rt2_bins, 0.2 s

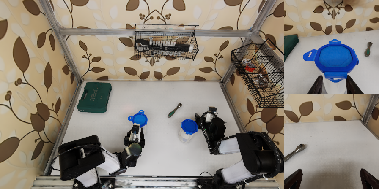R 363 -305 93, 94 -7 -34, -8 -100 -1, 95. L 251 96 128, 97 -14 -18, -15 -99 -3, 41. Camera -134 67 885, 64 1 -77, 1 -100 0

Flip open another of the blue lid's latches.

0 128 128 128 128 128 128 0 128 128 128 127 128 128 180
